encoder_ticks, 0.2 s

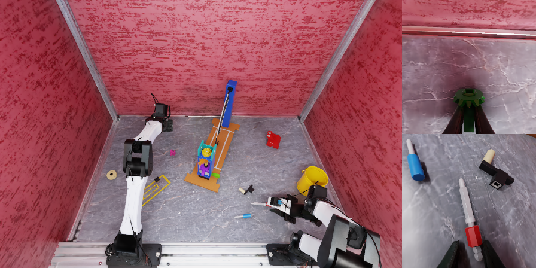R joints -27 68 17 -31 -45 -102, 182 -270 19, 39 57 -72, 92 -29 27, 27. L joints -5 149 126 -29 -4 -6, 644 259 30, 62 1 -79, 4 -100 1, 12. Camera -127 61 893, 64 -1 -77, 0 -100 1
1744,2817,2237,1692,1541,889,27,1991,3741,3484,1715,2003,1978,12

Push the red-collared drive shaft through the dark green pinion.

1745,2817,2236,1693,1541,891,26,1991,3741,3484,1715,2003,1978,0
